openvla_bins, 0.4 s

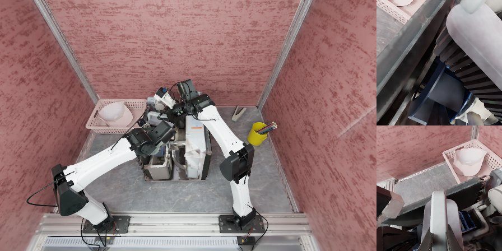R -126 -41 759, -84 24 49, 28 -59 76, 15. L -143 68 778, -8 -5 100, 84 -55 4, 0. Camera 885, 0 -62 -79

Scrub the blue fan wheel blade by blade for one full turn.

129 130 128 128 128 128 0 128 128 128 128 128 128 0
